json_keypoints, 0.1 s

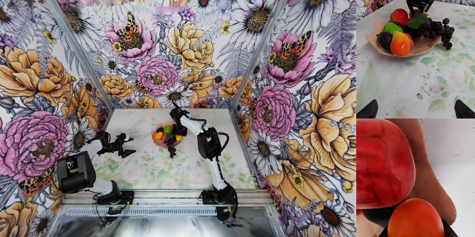R 393 -70 78, 10 5 -99, -10 -99 -6, 51. L 281 240 127, 33 -85 -41, -93 -37 1, 94. Camera -131 -58 889, 65 0 -76, 0 -100 0
{"right": {"points": [380.8, -75.5, 196.8, 396.4, -34.6, 79.5, 389.5, -105.5, 75.6]}, "left": {"points": [241.7, 341.6, 177.0, 228.4, 218.9, 127.8, 334.3, 260.8, 126.7]}}

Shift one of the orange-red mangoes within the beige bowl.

{"right": {"points": [379.9, -77.7, 196.8, 394.9, -57.1, 78.5, 391.8, -88.4, 76.8]}, "left": {"points": [241.7, 341.6, 177.0, 228.6, 218.9, 128.0, 334.2, 260.7, 126.7]}}
